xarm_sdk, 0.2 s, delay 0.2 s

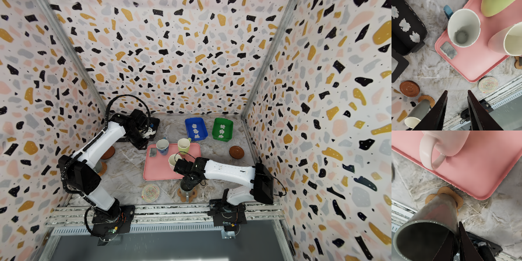R 112 -111 104, 18 5 -98, 50 -86 5, 7. L 293 162 199, 13 -10 -99, -71 -70 -2, 34. Camera -180 -62 891, 64 -9 -76, -8 -100 5
right.set_servo_cartesian([112.4, -111.3, 103.5, 177.1, -10.1, 30.7])
right.set_gripper_position(62)
left.set_servo_cartesian([293.5, 161.9, 199.3, -179.0, -9.4, -45.4])
left.set_gripper_position(311)

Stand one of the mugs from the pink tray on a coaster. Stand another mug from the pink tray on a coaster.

right.set_servo_cartesian([111.4, -113.1, 99.6, 176.7, -9.5, 30.8])
right.set_gripper_position(0)
left.set_servo_cartesian([282.7, 40.7, 163.5, -177.7, -9.2, -52.4])
left.set_gripper_position(310)
